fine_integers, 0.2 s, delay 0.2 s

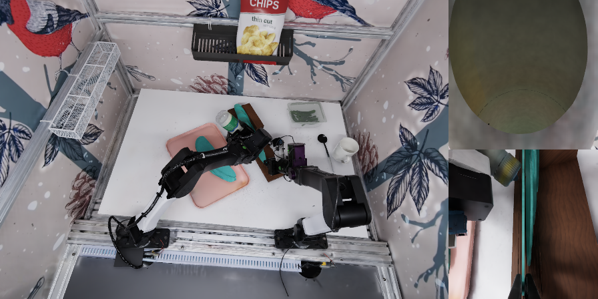R 318 -194 42, 52 51 -69, 39 -86 -34, 2. L 438 -52 138, 91 29 -30, -42 68 -61, 62. Camera -151 11 969, 50 -2 -87, 0 -100 2
31764,-19375,4205,-24995,-3669,-8739,197,43846,-5190,13811,-9032,16522,-2587,6230

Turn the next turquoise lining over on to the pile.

31892,-19238,4575,-24836,-3739,-8976,108,43847,-5185,13820,-9032,16522,-2587,2163
